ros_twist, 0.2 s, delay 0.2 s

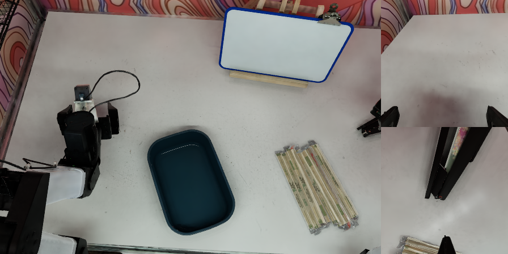R 359 -395 105, 5 -5 -100, -66 -75 1, 0. L 370 331 74, 87 24 -42, 21 -97 -11, 91. Camera -14 58 838, 42 2 -91, 7 -100 1

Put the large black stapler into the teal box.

right_twist: {linear: {x: 0.060, y: -0.072, z: -0.023}, angular: {x: -0.15, y: -0.10, z: -0.39}}
right_gripper: {position: 0.080}
left_twist: {linear: {x: 0.000, y: 0.000, z: 0.000}, angular: {x: 0.00, y: 0.00, z: 0.00}}
left_gripper: {position: 0.091}
